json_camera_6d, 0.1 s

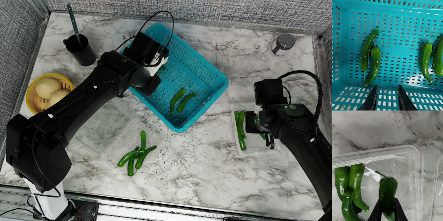R 312 44 716, 24 11 96, 97 -2 -24, 16. L -54 -97 727, 21 0 98, 77 61 -17, 29. Camera 756, 0 -29 -96
{"right": {"position": [0.312, 0.044, 0.716], "rotation": [0.012, -0.993, 0.115, 0.970, -0.017, -0.243], "gripper": 0.016}, "left": {"position": [-0.054, -0.097, 0.727], "rotation": [0.601, -0.789, -0.129, 0.770, 0.614, -0.172], "gripper": 0.029}}

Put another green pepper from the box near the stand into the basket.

{"right": {"position": [0.289, 0.037, 0.673], "rotation": [-0.041, -0.999, 0.005, 0.979, -0.041, -0.197], "gripper": 0.015}, "left": {"position": [-0.050, -0.055, 0.644], "rotation": [0.586, -0.763, -0.273, 0.760, 0.634, -0.143], "gripper": 0.029}}
